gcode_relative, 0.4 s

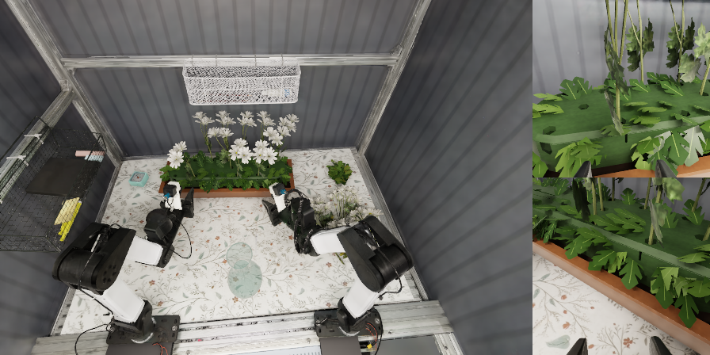R 377 -78 127, 78 56 -27, 58 -81 -1, 38. L 403 218 158, 98 -19 -2, -19 -98 0, 38. Camera -123 -39 880, 63 -3 -78, -3 -100 2

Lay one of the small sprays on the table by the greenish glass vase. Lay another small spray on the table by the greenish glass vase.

T1 G91 G1 X-1.4 Y4.6 Z-9.1 A3.1 B-5.5 C-11.5 S38.7
T2 G91 G1 X0.0 Y0.0 Z0.0 A0.0 B0.0 C0.0 S38.3
